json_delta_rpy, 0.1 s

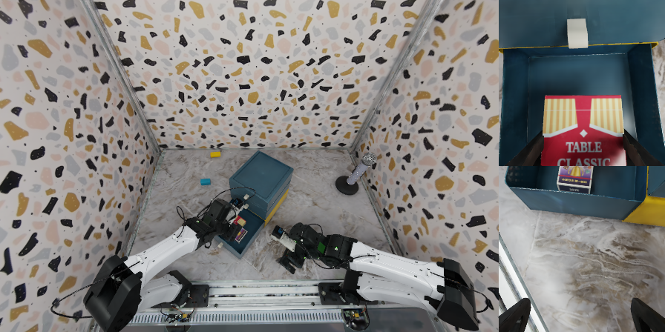R 132 -77 94, 28 46 -84, 86 -51 0, 94. L 236 118 90, 44 -39 -81, -64 -77 2, 65. Camera -121 67 885, 64 -2 -77, -1 -100 1

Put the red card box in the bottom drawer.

{"right": {"position": {"x": 0.2, "y": 0.3, "z": 0.4}, "rotation": {"roll": 0.2, "pitch": 0.0, "yaw": 0.0}, "grip": 1.00}, "left": {"position": {"x": 0.4, "y": 0.9, "z": 0.0}, "rotation": {"roll": -0.1, "pitch": -0.2, "yaw": 0.1}, "grip": 0.25}}
